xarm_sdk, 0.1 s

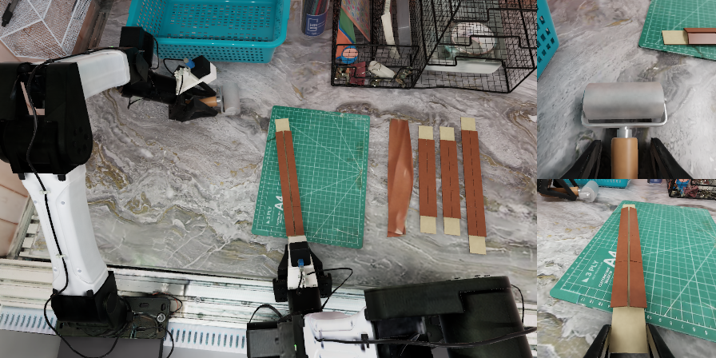R 125 -30 12, 91 9 -41, 11 -99 2, 29. L 456 162 15, 10 -78 -62, -99 -14 1, 45. Camera -1 -3 721, 36 4 -93, 2 -100 -4
right.set_servo_cartesian([125.4, -29.6, 12.4, 176.6, -65.5, 9.3])
right.set_gripper_position(284)
left.set_servo_cartesian([455.8, 162.3, 14.5, 179.0, -51.9, -81.3])
left.set_gripper_position(444)

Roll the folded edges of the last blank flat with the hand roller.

right.set_gripper_position(0)
left.set_servo_cartesian([456.0, 161.3, 12.8, 179.1, -51.4, -81.0])
left.set_gripper_position(0)
